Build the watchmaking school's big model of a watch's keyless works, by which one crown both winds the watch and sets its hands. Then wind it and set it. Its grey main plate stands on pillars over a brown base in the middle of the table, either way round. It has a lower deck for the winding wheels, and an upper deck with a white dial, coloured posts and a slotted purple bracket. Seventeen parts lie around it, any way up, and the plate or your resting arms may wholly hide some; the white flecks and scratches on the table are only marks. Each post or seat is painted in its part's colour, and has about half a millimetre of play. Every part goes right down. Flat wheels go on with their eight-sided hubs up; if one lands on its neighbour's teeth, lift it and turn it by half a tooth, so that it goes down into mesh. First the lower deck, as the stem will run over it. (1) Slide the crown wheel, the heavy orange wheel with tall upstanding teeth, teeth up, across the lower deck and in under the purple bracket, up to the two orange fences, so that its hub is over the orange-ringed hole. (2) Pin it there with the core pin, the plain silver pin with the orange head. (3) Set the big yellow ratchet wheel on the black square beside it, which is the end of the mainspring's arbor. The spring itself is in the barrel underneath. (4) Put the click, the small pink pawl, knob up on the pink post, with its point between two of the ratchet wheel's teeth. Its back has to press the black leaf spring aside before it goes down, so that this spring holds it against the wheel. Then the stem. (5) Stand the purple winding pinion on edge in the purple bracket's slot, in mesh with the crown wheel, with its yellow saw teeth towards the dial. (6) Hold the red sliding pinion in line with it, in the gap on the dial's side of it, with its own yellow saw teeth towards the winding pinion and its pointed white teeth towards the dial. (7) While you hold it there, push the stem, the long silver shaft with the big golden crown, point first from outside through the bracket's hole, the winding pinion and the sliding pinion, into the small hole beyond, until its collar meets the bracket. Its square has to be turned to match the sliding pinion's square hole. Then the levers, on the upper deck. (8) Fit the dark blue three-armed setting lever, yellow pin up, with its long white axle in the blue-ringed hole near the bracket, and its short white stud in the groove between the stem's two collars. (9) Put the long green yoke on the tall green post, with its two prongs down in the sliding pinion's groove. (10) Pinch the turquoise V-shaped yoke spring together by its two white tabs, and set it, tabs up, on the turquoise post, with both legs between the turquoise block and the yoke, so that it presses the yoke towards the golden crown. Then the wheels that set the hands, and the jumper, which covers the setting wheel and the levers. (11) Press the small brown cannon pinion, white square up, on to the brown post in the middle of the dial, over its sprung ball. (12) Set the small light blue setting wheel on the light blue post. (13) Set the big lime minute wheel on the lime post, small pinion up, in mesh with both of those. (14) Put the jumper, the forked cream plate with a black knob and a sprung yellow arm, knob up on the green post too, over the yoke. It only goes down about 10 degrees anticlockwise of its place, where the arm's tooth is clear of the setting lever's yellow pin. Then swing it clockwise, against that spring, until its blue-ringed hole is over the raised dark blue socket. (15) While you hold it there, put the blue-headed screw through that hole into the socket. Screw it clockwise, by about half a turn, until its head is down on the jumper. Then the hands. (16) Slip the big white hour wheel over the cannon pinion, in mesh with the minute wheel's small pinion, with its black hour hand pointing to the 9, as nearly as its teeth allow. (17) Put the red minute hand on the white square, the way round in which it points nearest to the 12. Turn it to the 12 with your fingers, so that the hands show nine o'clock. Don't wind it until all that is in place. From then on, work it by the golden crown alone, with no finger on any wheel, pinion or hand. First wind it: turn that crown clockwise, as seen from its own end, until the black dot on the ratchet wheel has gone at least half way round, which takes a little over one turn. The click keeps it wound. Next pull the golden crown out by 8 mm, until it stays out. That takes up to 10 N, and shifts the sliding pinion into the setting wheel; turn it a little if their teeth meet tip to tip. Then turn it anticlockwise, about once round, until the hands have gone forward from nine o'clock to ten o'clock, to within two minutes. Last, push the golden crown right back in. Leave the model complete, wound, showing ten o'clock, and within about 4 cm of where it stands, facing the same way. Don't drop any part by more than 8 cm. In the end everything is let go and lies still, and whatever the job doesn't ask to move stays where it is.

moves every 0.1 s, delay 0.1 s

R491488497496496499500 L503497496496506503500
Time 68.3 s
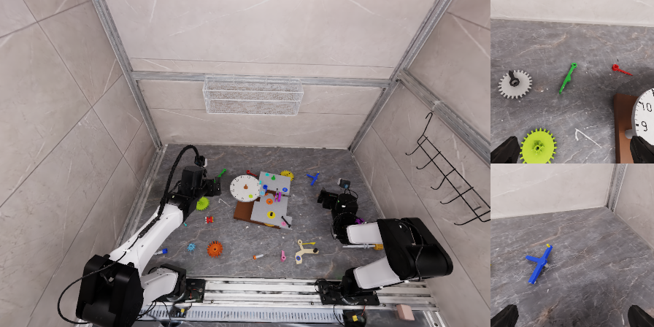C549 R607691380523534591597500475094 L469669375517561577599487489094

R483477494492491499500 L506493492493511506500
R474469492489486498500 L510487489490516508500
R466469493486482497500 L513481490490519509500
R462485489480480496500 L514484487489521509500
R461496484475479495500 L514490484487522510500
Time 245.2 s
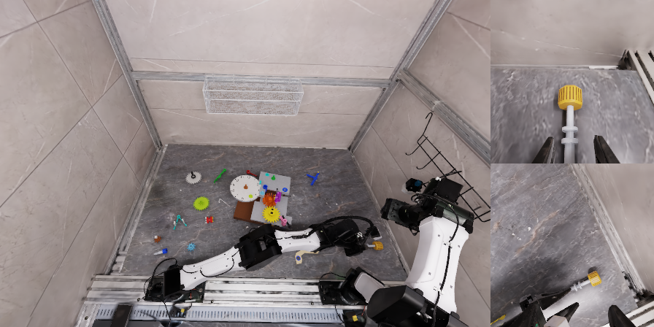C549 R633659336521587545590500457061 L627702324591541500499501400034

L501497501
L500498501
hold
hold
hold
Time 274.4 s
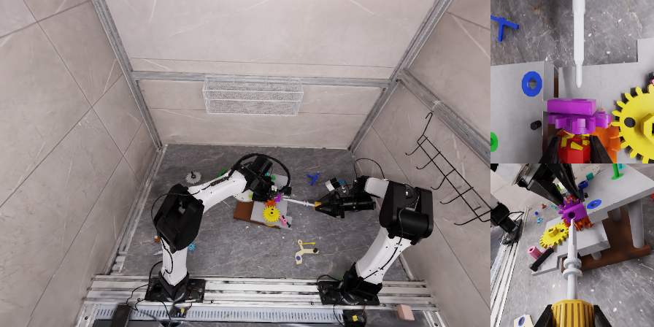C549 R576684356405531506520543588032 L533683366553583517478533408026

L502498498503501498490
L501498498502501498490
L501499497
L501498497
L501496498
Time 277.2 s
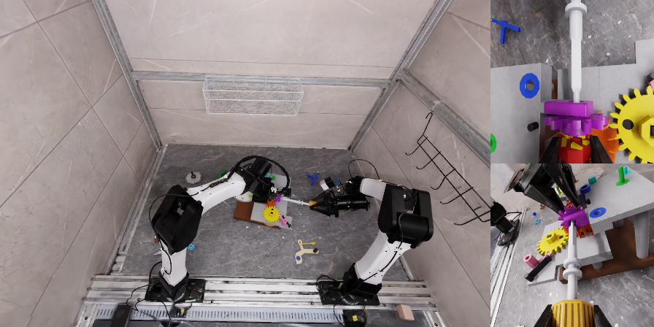C549 R571684357405532506519540589032 L533683366554582519478535409026

hold
hold
hold
hold
R498501500
R495501500500499499490
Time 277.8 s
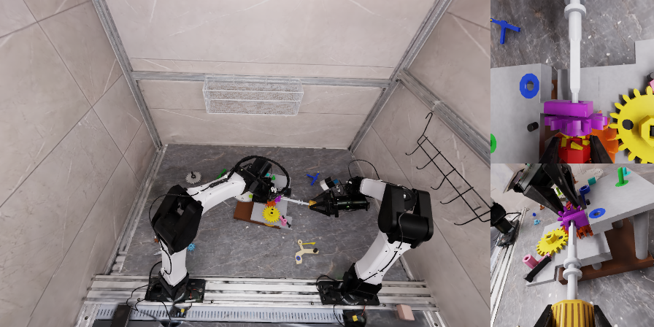C549 R571684357405531507520540590032 L533683366554582519478535409026

R493501501
R492500502
R492501502
R493501503
R492501503
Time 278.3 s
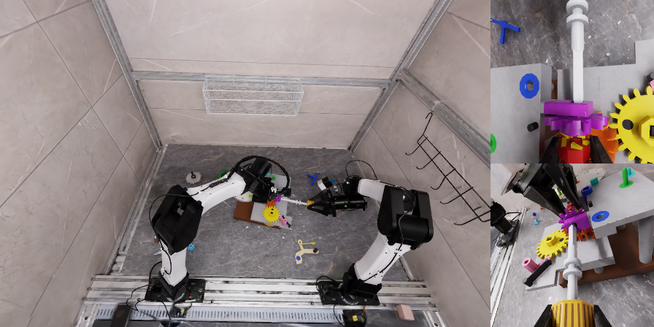C549 R568684358405532506519540590032 L533683366554582519478535409026

R492502503
R491502502
R492502502
R492502502
R491501502
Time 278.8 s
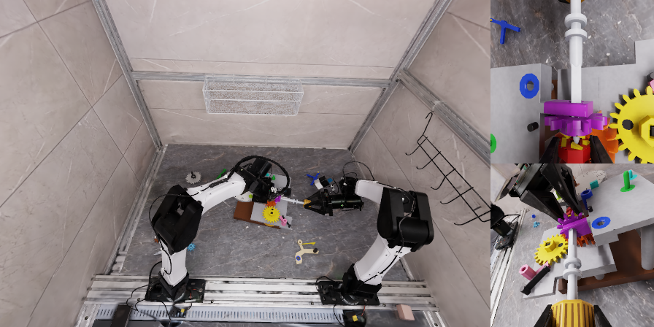C549 R565684358405532506519540590032 L533683366554582519478535409026

R494501502
R496502501
R498502501
R499502501
hold
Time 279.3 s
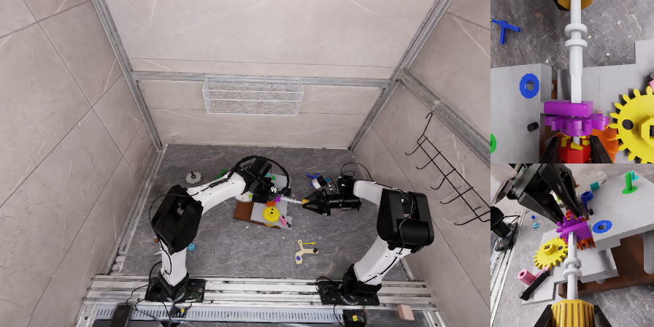C549 R564684359405532506519541589032 L533683366554582519478535409026

hold
hold
hold
hold
hold
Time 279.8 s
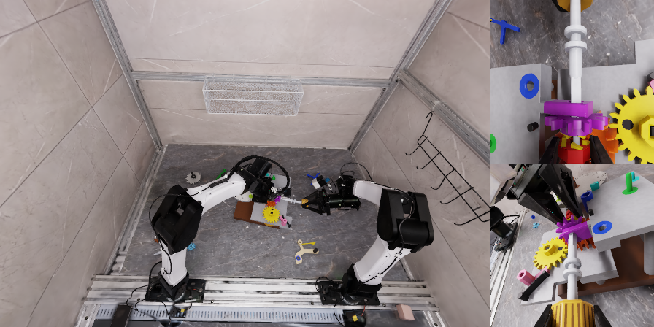C549 R563684359405532506519540590032 L533683366554582519478535409026

R498501500498501500490
R496500500497501500490
R494500501
R493500501
R493500502
R494500502
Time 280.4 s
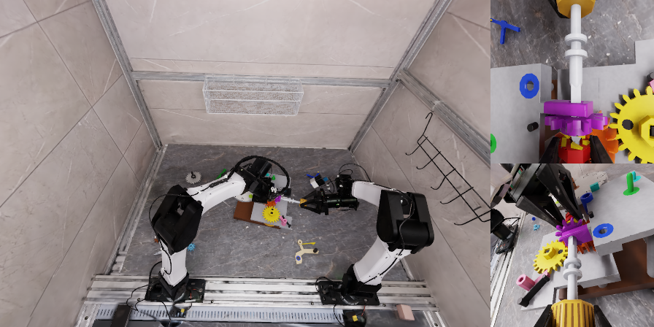C549 R561683359405531506520542588032 L533683366554582519478535409026

R493500502
R493500502
R495500501
R495500502
R497500502
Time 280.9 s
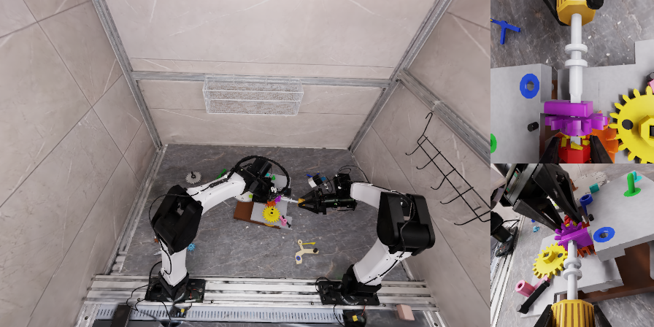C549 R559684360405531506520543588032 L533683366555582519478535409026

hold
hold
hold
L500500501501500501514
L500500501501500501506
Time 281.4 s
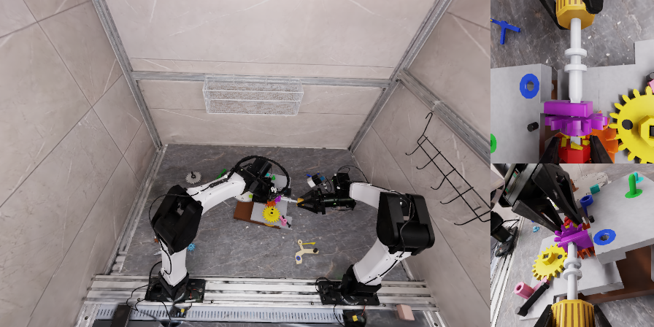C549 R559684360405531506520543588032 L533683366555582519478535409028

hold
hold
R498500501
R495500501501500500490
R493500502502500500490
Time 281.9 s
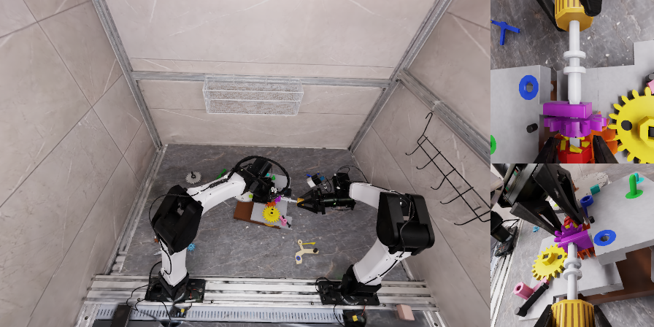C549 R558683360405531506520542588032 L534683365555582519478536409032

R492500502
R492501502502500500490
R491501502
R491501502502500500490
R491500502
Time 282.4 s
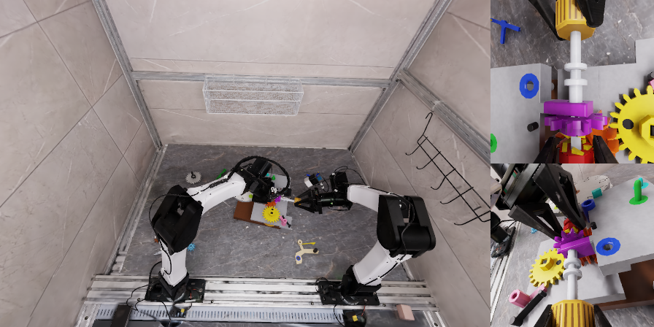C549 R555684361405531507520540590032 L533683366554582519478536409032

R491500502502500499490
R491501502
R493501502
R496501501
R498501500
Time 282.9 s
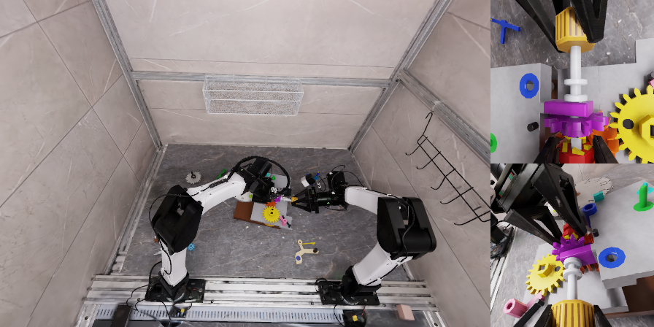C549 R553684361405532507520539590032 L533683366554582519478536409032

hold
hold
R501501500
R502501501
R502501501501500500517 L500496500
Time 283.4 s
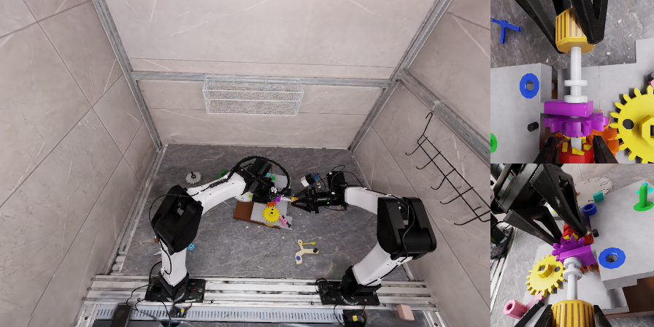C549 R553684361405532507520539590032 L533683366554582519478536409032

R502501501501500500517 L500492500
R506500500500500500513 L500478499
R509500500 L499466499
R509499500 L499468499
R518497501 L483479496498494497500
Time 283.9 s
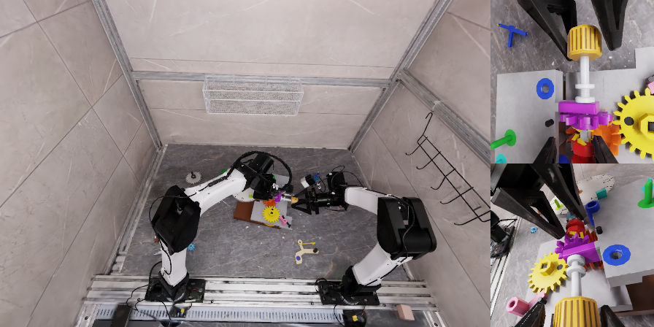C549 R553684360405532506519540590048 L535674367555581521478538410032

R527494501 L464493489495488497500
R528494502 L460497487494487496500
R519498501499502500486 L457492491495483493500
R509502499497503499486 L459490494496482491500
R505502501497503499492 L465493494496484491500
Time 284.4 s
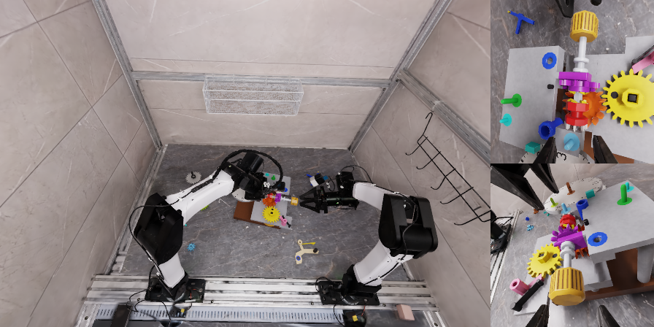C549 R561682361406533510522537590035 L522672362554580524491534406032

R505503503497505498500 L465492495496483490500
R507503506497507497500 L464491495495482489500
R507504506497507496500 L468494494495484490500
R508505510497509495500 L466492493495484490500
R509506513496511494500 L465493491495483489500
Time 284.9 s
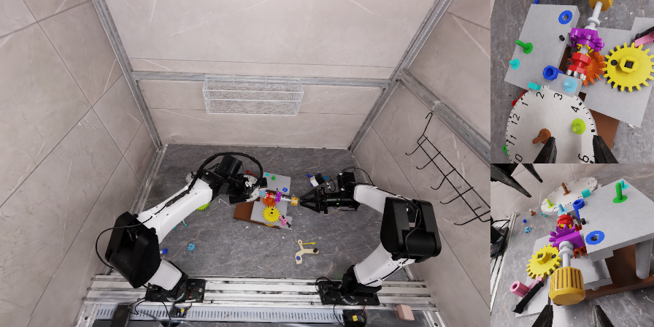C549 R562682362407535515529539587034 L506668360555577533515530406032

R509507512496510494500 L468496491495485490500
R511507515495513492500 L466495491495484490500
R512507518495515491500 L464496491495483489500
R511507516495514491500 L468499490494485491500
R512507519495516490500 L466499488494485490500
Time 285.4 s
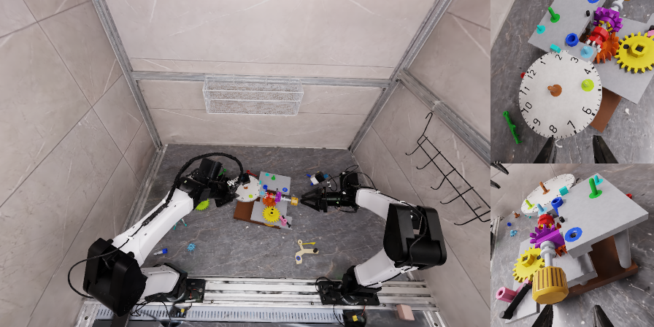C549 R564683365412542524542541581034 L493665359553573543536526410032

R514509522495519489500 L465499487493485490500
R513509519495517490500 L467504487492486491500
R515508522496519490500 L467503485492486491500
R516508524495520489500 L466504484491485490500
R514507521496518490500 L469506484491487491500
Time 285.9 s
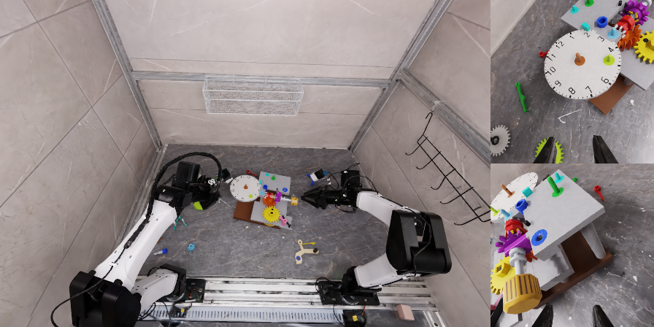C549 R567686370423553535560542569034 L479662357551569551555520419032

R515506522496519489500 L468505484492486490500
R517506524497521488500 L467505483491486489500
R517504523498519489500 L471506484492488490500
R519503526498521488500 L472505483492488490500
R521502530498523487500 L472504483492488489500
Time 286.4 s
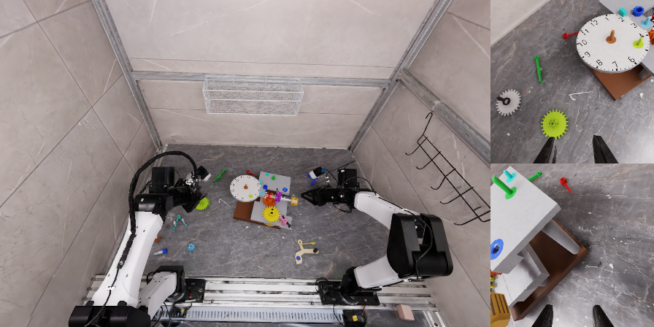C549 R571690374439566543577539550034 L463660354544568559573510433032

R522500534498525486500 L480505485493491490500
R523497538499527485500 L493506488494496493500
R525498538498528485500 L505505491496501494500
R526503536496529484500 L506504494498502495500
R527506534494529484500 L505503495498501496500
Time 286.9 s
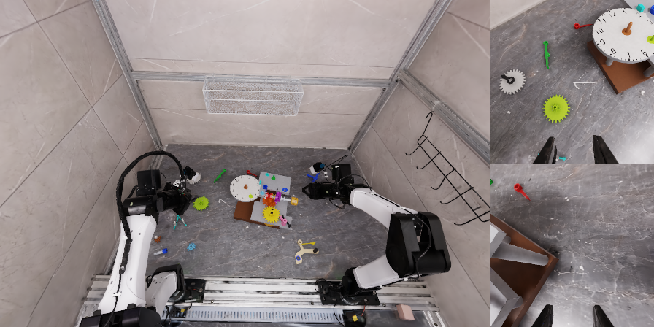C549 R575691383463577552593528525034 L458660352543568559578504438032

R527506533494529484500 L504503495499501496500
R528505532495529484500 L503504496499501497500
R528505530495530484500 L502504497
R529504529495530484500 L501504498
R529504528495529483500 L499503499
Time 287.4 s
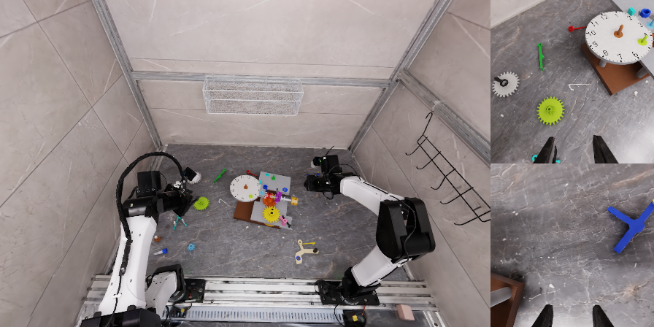C549 R581694392492586550599513494034 L459661351546567558577502436032

R529503527495529483500 L499502500
R529504525495529483500
R528504522495528484500
R527504519495526484500
R526504516495524485500
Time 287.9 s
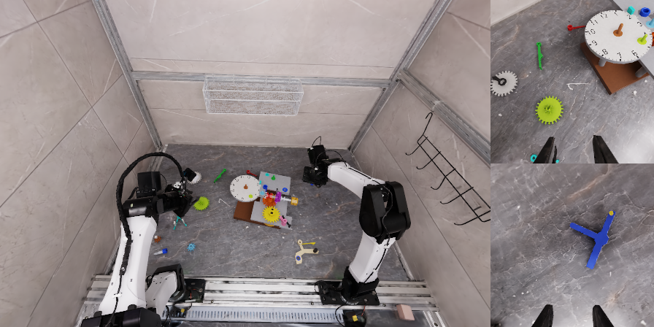C549 R586696400516589542595498469034 L459661351546567557577501436032

R525504514496522485500
R523504511496520486500
R522504510496518486500
R521503509496516487500
R520503508496515487500
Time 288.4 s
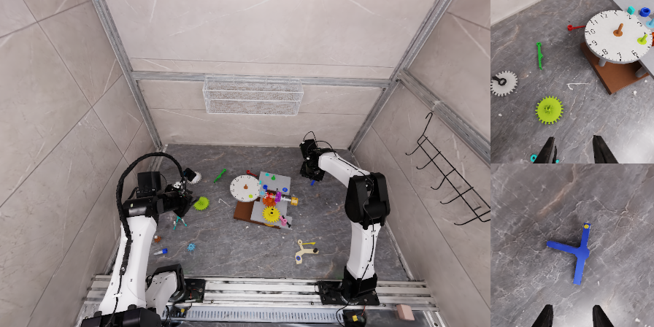C549 R590697405532589532586487451034 L459661351546567557577501436032

R520505506497513488500
R519507504498511489500
R518508503498509490500
R517507505498508491500
R517506508499508491500
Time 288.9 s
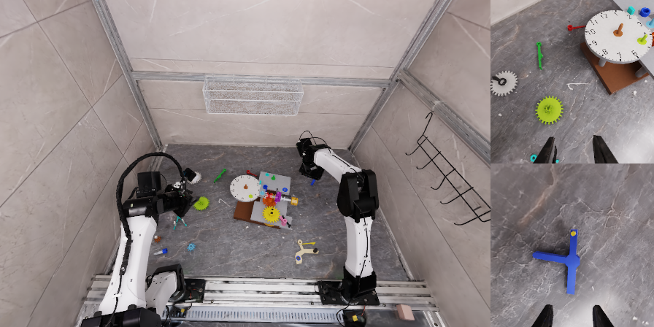C549 R592700406540589524580480443034 L459661351546567557577501436032

R517505507500507491500
R517504505500505492500
R516502503500504492500
R515501504500504493500
R514501505500503493500
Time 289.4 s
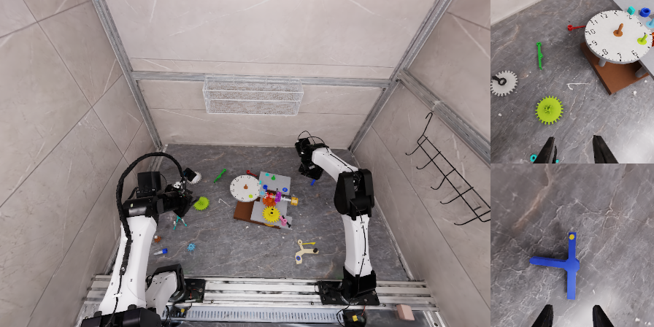C549 R593700407542588522577478440034 L459661351546567557577501437032

R514501505501503493500
R511502503500502494500
R509501502500502495500
R507500502500501497500
R504499501
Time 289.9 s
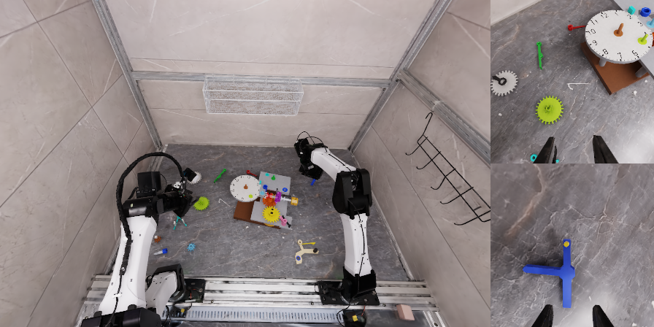C549 R596701408547585521575474439034 L459661351546568557577501437032

R502498500
hold
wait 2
R500508500498500501500
R502515500497501501500
R502519500496501501500
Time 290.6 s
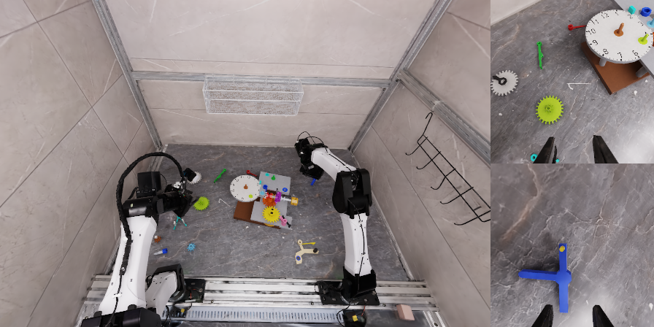C549 R597702408548585520574472439034 L459661351546568558577501437032

R501522500495501500500
R500519500496501501500
R498513500
R498510499
R498510500499501501500
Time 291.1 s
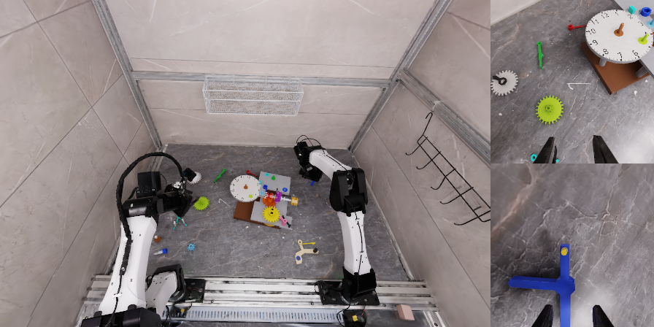C549 R597707408549586517573470439034 L459661351546568558577501437032

R498513499
R498514500
R498513500498501501500
R498512500
R498510500
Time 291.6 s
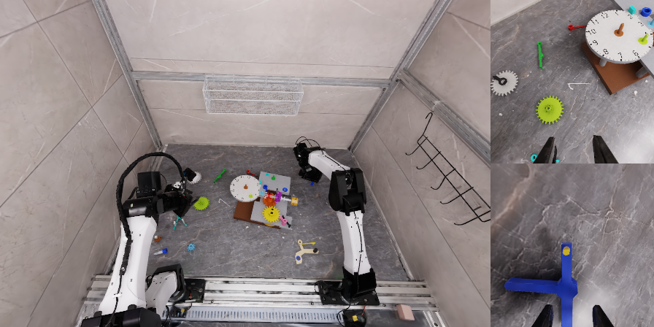C549 R597710408549586515573469439034 L459661351546568558577501437032

R498507500
R498505500
R498505500
R498504500
R498505500
R498504500
R498503500
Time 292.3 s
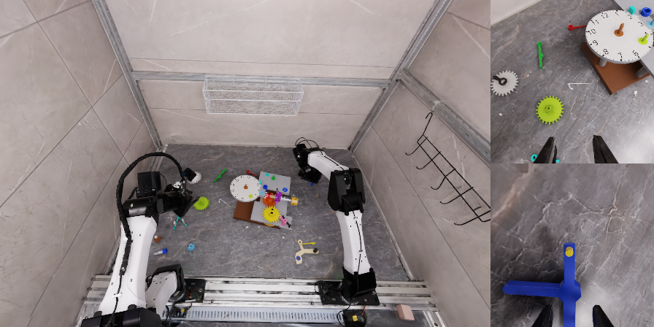C549 R597712408550586514573468439034 L459661351546568558577501437032

R498501500
hold
hold
hold
hold
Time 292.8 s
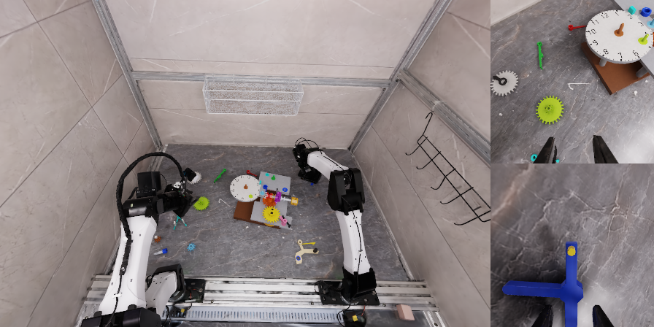C549 R597712408549586514573469439034 L459661351546568558577501437032

hold
hold
R500500500500500500466
R500500500500500500466
R500500500500500500488
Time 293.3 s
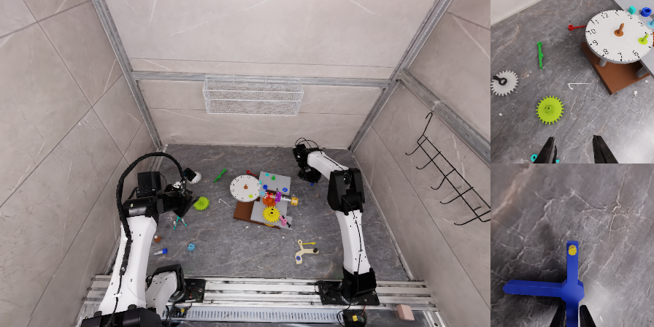C549 R597712408548586514573469439009 L459661351546568558577501437032

R500500500500500500492
R500500500500500500492
R500500500500500500492
R495479494500499502492
R490459487500497503492
R485442476500495506492
R481427468501493509492
R477422461500491510492
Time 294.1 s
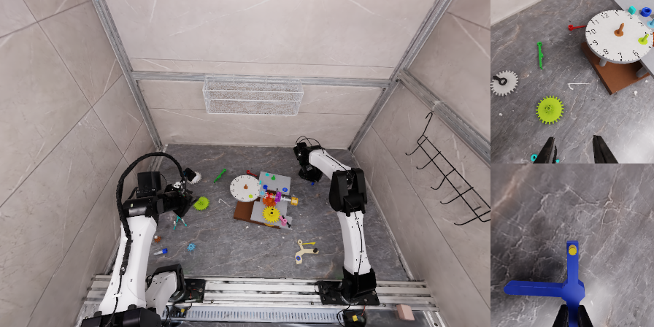C549 R593698403543589516576474441009 L459661351546568558577501437032

R476429456498490510492
R477440453496490510492
R478448449493490510492
R476450449493490510492
R474448449494489510492
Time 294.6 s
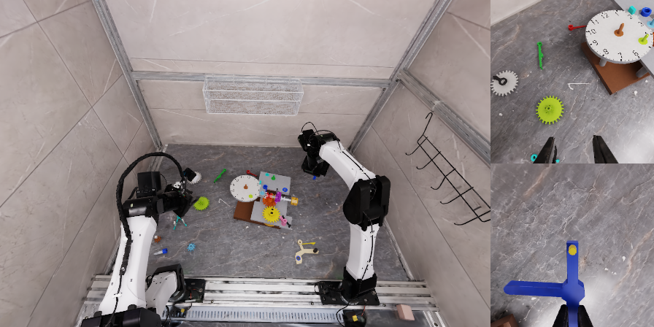C549 R584676389529594518584483449009 L459661351546568558577501437032

R467457456496490509492
R462466462498491509492
R461477466498493508492
R460489471497494508492
R460494476499495509492
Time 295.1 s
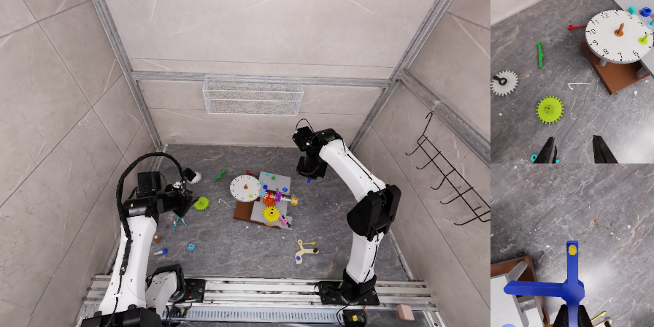C549 R570668378520597517590489459009 L459661351546568558577501437032

R459496479500496509492
R459499481500496509492
R463501483500497508492
R468502485500497507492
R475504488500498506492
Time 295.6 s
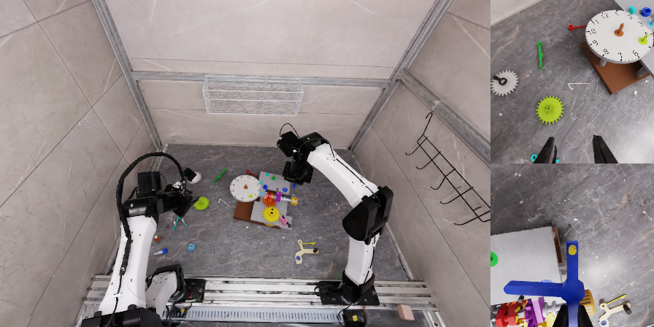C549 R553669372510598517594497465009 L459661351546568558577501437032

R480505490500498505492
R486507492500499504492
R490508494500499503492
R493508494
R493507495
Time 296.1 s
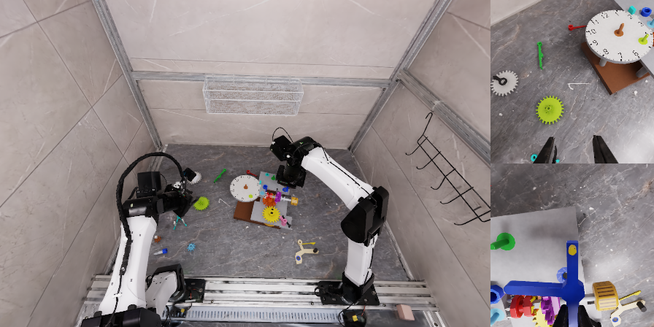C549 R549672371507598516594499465009 L459661351546568558577501437032

R493506495
R494505495501499503492
R495504495501499503492
R496502495
R497497496502499502492
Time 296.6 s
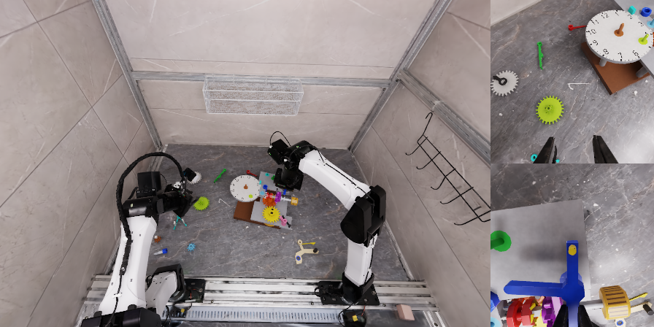C549 R547676370507599515594499465009 L459661351546568558577501437032

R497495496502498502492
R498495495
R499495495
R499495495
R499494495
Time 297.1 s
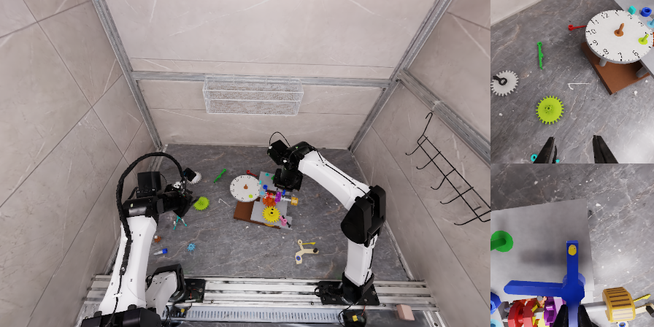C549 R547676370506599516594500466009 L459661351546568558577501437032

R499495497
R500497499
hold
hold
hold
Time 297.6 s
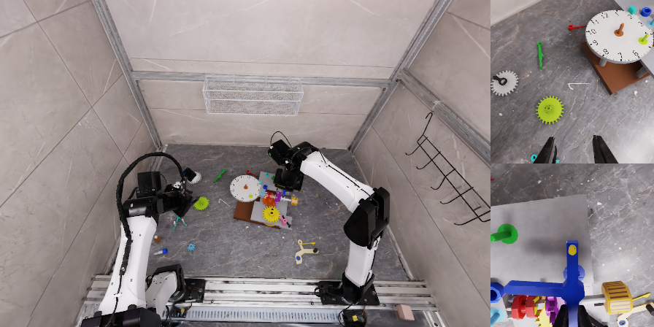C549 R546674369504598517594502467009 L459661351546568558577501437032

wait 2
R502502500499501500492
R504502500499503500492
R503502500
R502501500
R501502501
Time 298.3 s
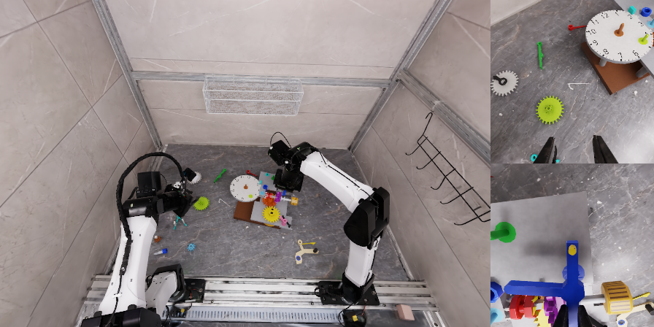C549 R546675369504599517594501467009 L459661351546568558577501437032

R501504501499502500492
R501505501498502499492
R501506501
R501507501
R501509501498502498491
R501509501498502498491
R501509501498502499491
R501509501498502499491
R501508501498502499491
R501507502
R501507502
R501506502
R501505502
R500503501
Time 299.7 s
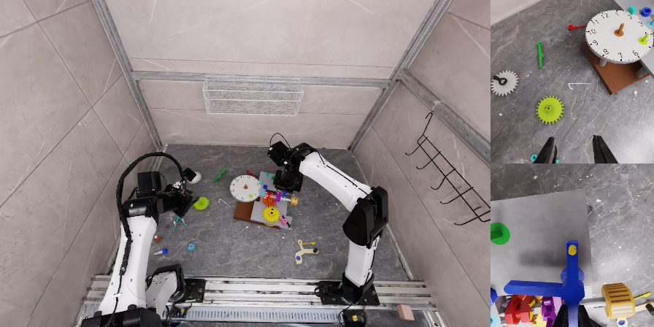C549 R547677369506599515594500466009 L459661351546568558577501437032

hold
hold
hold
R500502500
R500505500501500501491
R501507500
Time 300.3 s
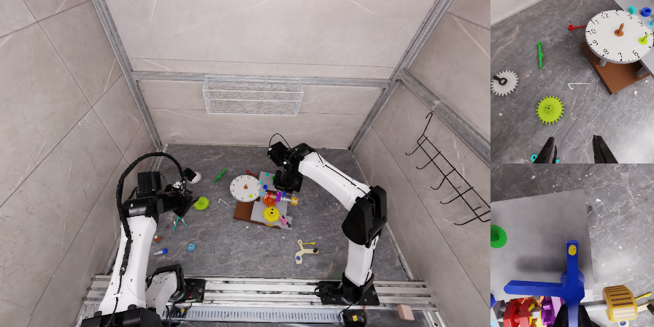C549 R547679369506599515594500465009 L459661351546568558577501437032

R501509500
R500506500
R500504500
R501504500
R501504500
